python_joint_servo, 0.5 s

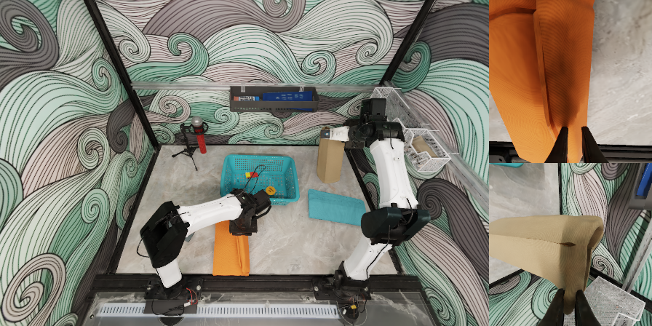R joints -5 104 122 -61 -1 -93, 470 -341 346, 72 -5 -69, 69 1 72, 9. L joints -54 99 72 -62 0 -56, 183 53 82, 1 -1 -100, 2 -100 1, 17. Camera -132 52 881, 65 0 -76, 0 -100 1
right.servo_j([-0.092, 1.817, 2.121, -1.071, -0.018, -1.629])
right.gripper.move(0.009)
left.servo_j([-0.947, 1.736, 1.255, -1.077, -0.008, -0.971])
left.gripper.move(0.017)

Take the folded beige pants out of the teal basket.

right.servo_j([-0.108, 1.946, 1.964, -0.804, -0.079, -1.648])
right.gripper.move(0.000)
left.servo_j([-0.948, 1.769, 1.236, -1.047, -0.005, -0.979])
left.gripper.move(0.040)
